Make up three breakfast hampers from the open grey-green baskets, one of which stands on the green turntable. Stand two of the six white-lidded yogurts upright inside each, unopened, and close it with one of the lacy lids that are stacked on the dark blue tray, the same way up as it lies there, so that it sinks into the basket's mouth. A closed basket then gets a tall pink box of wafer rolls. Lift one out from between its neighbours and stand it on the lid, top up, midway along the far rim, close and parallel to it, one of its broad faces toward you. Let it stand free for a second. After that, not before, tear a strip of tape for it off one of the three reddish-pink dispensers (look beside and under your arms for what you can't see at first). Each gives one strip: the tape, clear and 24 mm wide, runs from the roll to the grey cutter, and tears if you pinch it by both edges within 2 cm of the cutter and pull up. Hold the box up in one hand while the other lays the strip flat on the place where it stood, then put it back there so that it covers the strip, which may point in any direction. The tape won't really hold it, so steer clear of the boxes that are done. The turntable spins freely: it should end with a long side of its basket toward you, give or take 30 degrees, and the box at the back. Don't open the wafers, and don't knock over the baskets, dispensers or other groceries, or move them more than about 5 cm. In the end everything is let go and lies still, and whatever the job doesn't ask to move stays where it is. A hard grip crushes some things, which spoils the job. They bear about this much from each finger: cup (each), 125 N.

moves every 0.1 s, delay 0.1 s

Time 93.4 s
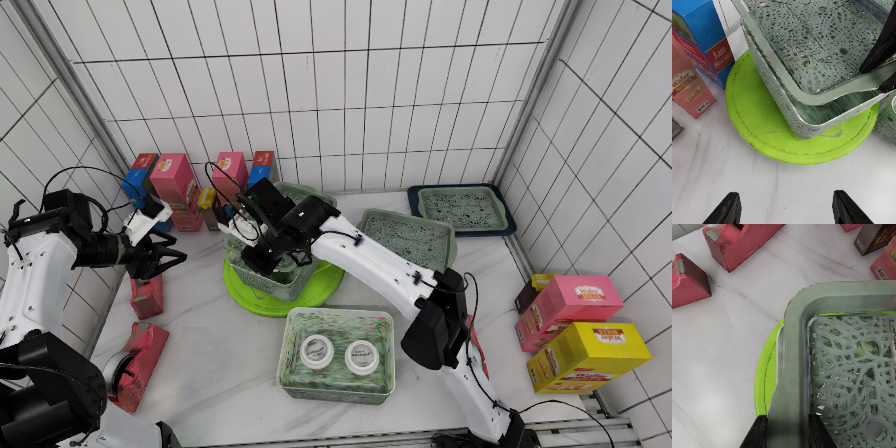C549 R461653363445581521539502592025 L420647360561563549565496424055

R495495496502500502490
R493490496503500503490
R492491495503500503490
R492493494503500503490
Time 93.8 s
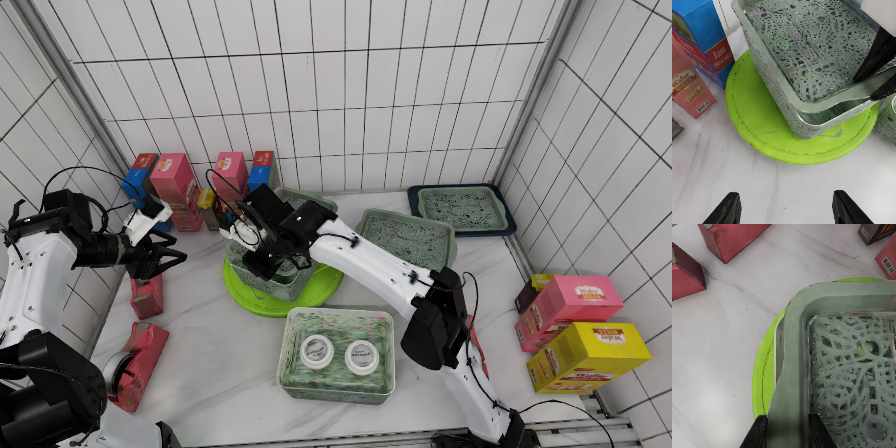C549 R461657363446582521539502592025 L420647360561563549565496424055

R494493495503500503490
R495491495502500503490
R498489494
R499488493
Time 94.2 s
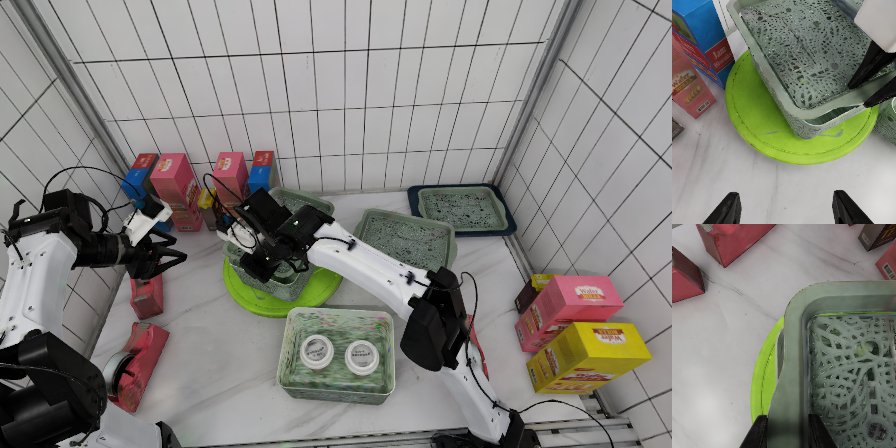C549 R459658363446581522539500592025 L420647360561563549565496424055

R499488493
R499488493
R499488493
R500489494
R501489495
R502490497
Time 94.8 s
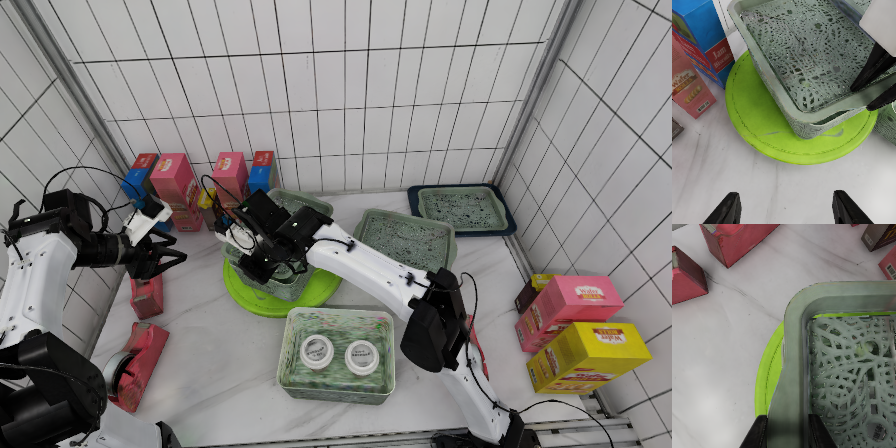C549 R459658362445581522538501592025 L420647360561563549565496424055

R502491499
R501494500
R500497501
hold
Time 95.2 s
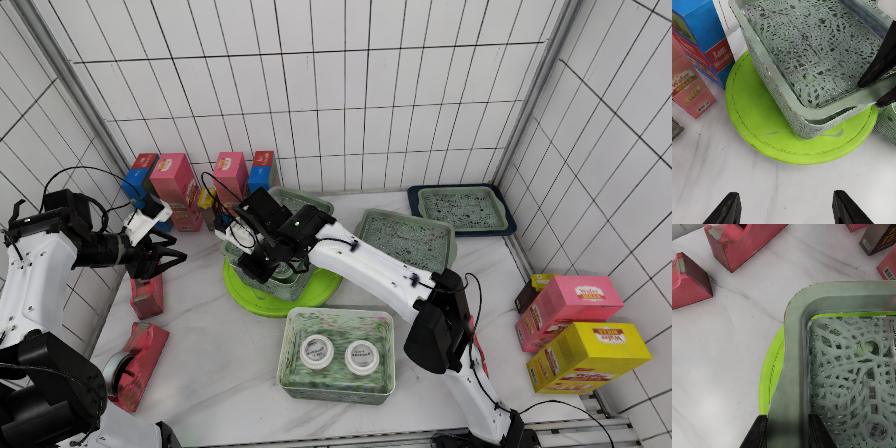C549 R459655361444580522539501592025 L420647360561563549565496424055

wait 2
R499499502
R500500501
R500501500
R500504500
R500507500
